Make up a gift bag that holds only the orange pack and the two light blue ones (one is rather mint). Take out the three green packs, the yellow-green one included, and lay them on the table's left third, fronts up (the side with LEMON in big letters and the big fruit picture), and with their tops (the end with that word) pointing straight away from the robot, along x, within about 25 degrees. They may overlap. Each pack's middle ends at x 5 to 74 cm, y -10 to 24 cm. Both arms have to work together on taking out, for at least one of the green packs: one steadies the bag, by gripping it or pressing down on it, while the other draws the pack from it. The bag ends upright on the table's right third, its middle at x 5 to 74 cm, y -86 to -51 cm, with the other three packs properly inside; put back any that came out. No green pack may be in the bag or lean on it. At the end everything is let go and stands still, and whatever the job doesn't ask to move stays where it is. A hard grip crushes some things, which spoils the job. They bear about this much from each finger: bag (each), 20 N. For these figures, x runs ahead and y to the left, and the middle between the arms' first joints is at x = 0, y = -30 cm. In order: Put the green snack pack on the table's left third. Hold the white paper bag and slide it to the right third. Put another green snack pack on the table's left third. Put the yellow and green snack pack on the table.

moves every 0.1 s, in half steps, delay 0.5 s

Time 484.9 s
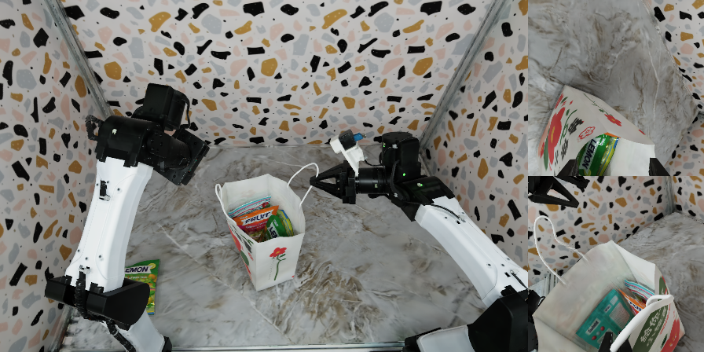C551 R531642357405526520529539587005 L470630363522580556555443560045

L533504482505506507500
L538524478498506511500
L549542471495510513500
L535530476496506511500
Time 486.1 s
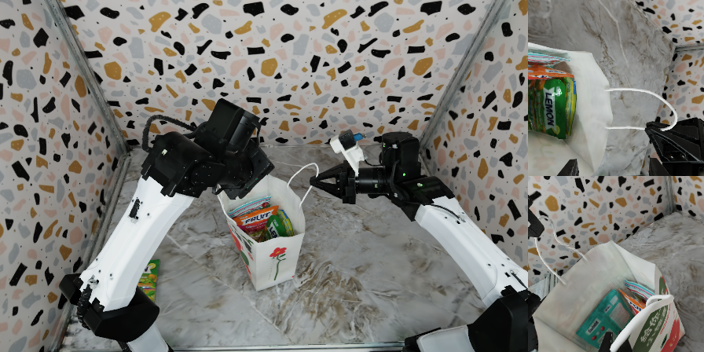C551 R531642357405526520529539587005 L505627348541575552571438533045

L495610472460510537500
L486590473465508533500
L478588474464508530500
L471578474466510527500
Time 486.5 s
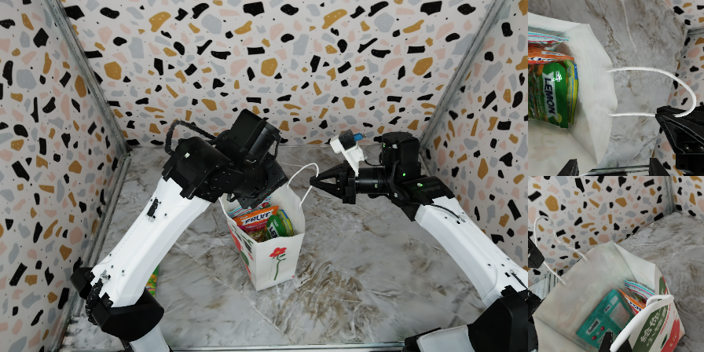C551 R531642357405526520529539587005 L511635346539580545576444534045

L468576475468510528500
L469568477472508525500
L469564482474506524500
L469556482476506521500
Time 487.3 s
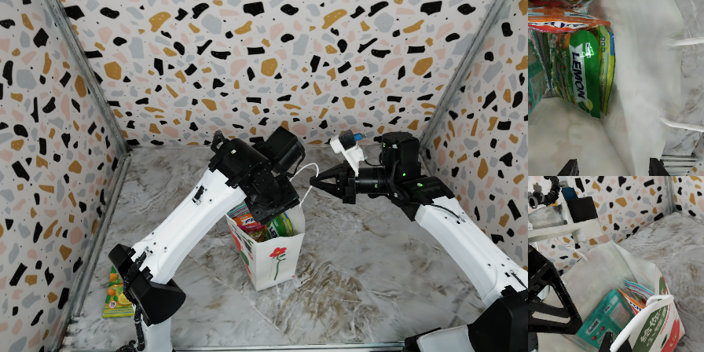C551 R531642357405526520529539587005 L514654343528594522586466538045

L475542488484504516500
L473542487484504516500
L475536488485502514500
L474528489488502514500
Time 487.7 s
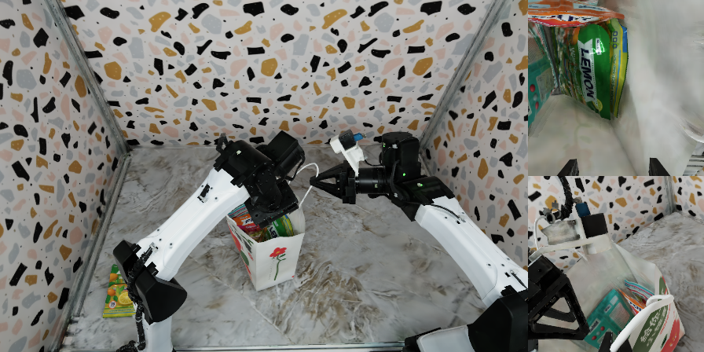C551 R531642357405526520529539587005 L513659342525595517587470538045

L475524490488502514500
L474524489488500514500
L474524489488500514500
L474522489489500515500
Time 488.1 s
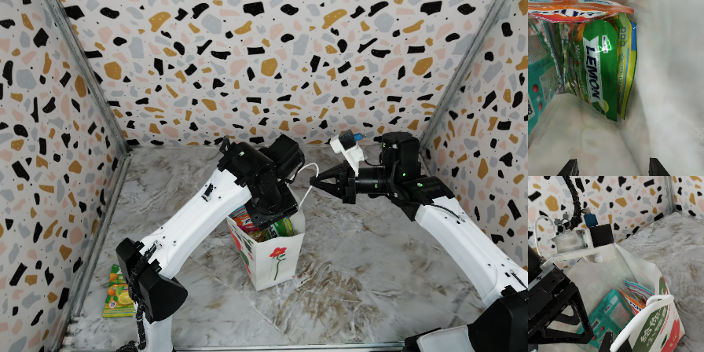C551 R531642357405526520529539587005 L512661342524596514588472538045

L475520488490502513500
L480516486491502511500
L484510491493500508500
L491504495
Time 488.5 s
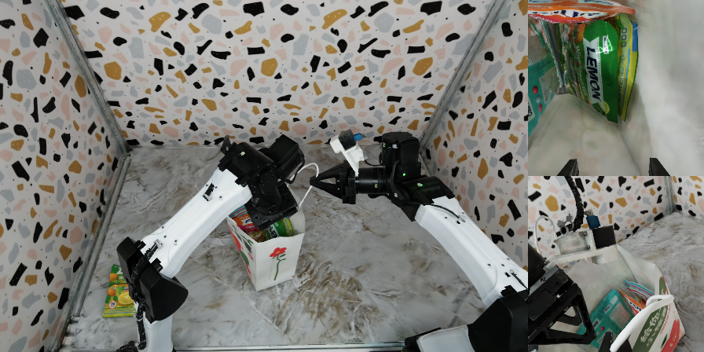C551 R531642357405526520529539587005 L512662342524596513588473538045

hold
hold
hold
hold
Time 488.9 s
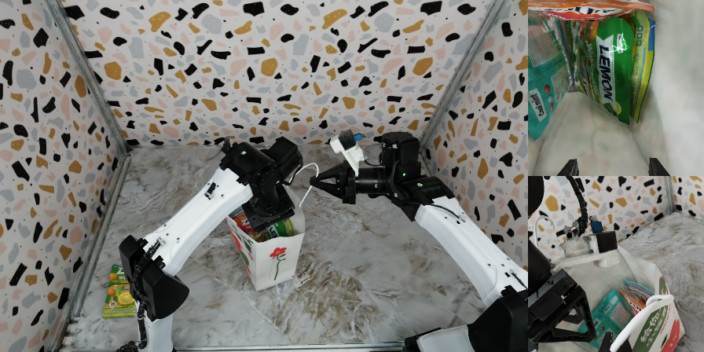C551 R531642357405526520529539587005 L510664341520598509590478539045

hold
hold
L501498503
hold
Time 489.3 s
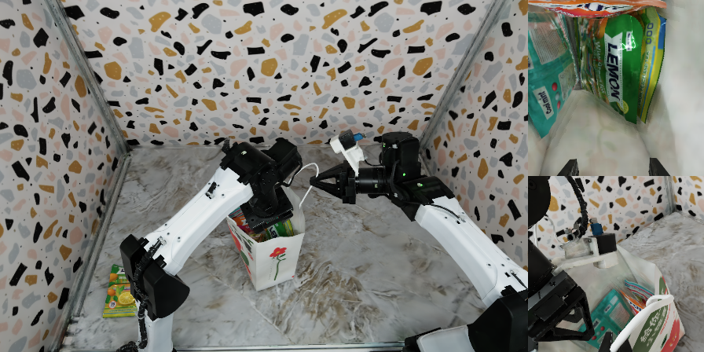C551 R531642357405526520529539587005 L509665340518598508590480539045

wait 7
L514522508505502491500
L525544512505502484500
L527562513506502482500
L533552515508502479500
L533536515513502482500
L531526514513502485500
L526522508512502486500
L520522505509500489500
L516508500506500490500
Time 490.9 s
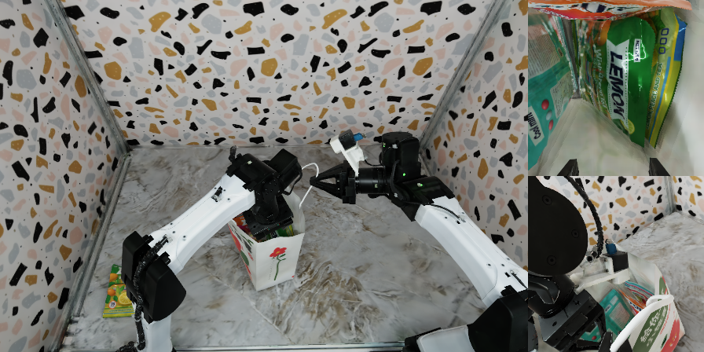C551 R531642357405526520529539587005 L510677342519598507590480540045

L516502500506500490500
L516504500505502491500
L514510496504502493500
L513502494503502495500
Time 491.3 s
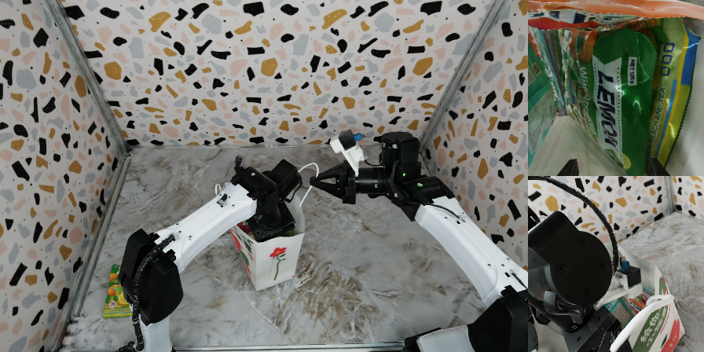C551 R531642357405526520529539587005 L513685344522597510589476539045

L509502492
L506506490
L504512489
L504514489
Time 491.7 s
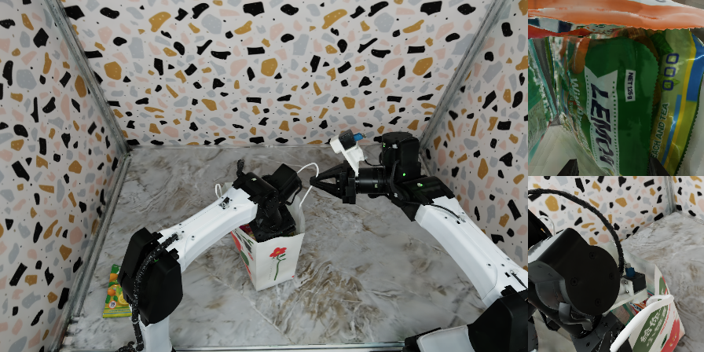C551 R531642357405526520529539587005 L514688345523597512588474539045

L503514488
L503512488
L503510488
L503510488
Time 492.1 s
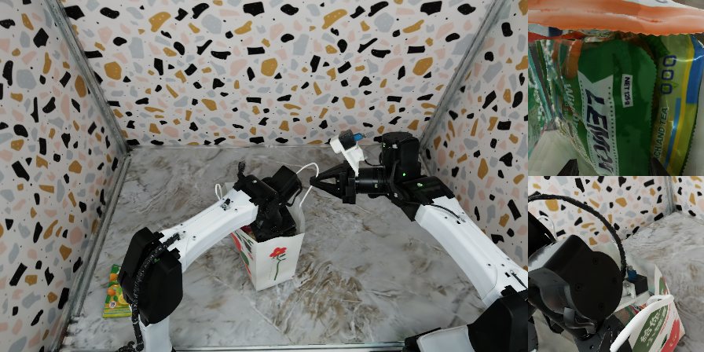C551 R531642357405526520529539587005 L514689345524596513588473538045

L503510488
L503508488
L503508488
L503506488
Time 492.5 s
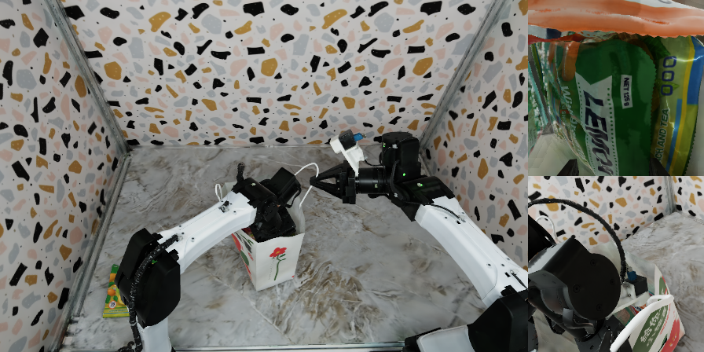C551 R531642357405526520529539587005 L514689346525596514588472538045

L502506489
L502504489
L503504490
L502502492
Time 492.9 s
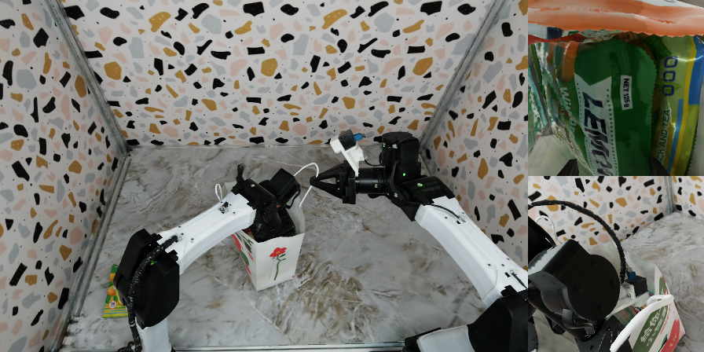C551 R531642357405526520529539587005 L514690345525596514588471538045

L502502492
L495502488493498505495
L487504486491496511495
L481504485489494515494
L473500491489492519494
L469494498489490519494
L464494498491488520494
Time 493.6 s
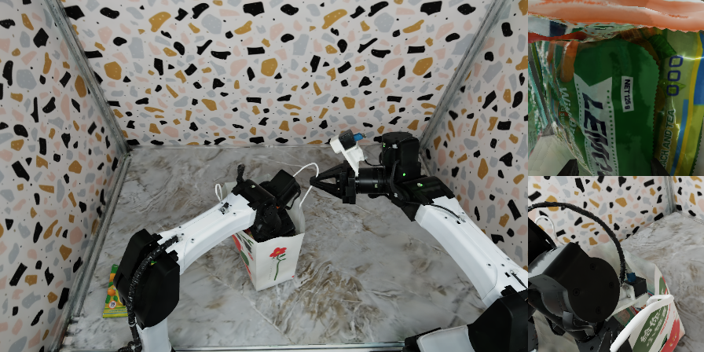C551 R531642357405526520529539587005 L514690345525596514588472538044

L466494499493490519494
L465494501495490520494
L467492502495490520494
L467492504496490519494
